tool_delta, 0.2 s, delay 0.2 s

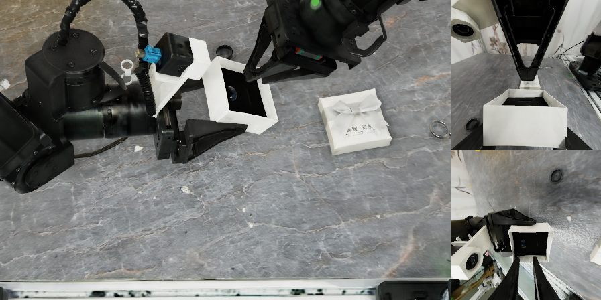R 26 546 348, -60 79 -9, 78 61 14, 20. L -11 603 343, 96 21 19, 20 -1 -98, 68. Camera 692, -2 91 42, 100 2 0

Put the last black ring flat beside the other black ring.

R501499521501500500501 L500500500500500500496
